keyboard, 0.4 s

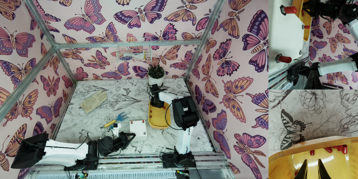R 173 832 535, 10 96 27, 96 -2 -30, 20. L -16 705 246, 84 22 49, 19 -97 11, 0. Camera 874, -1 76 65, 100 2 0

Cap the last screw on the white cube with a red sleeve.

R> f4 x1
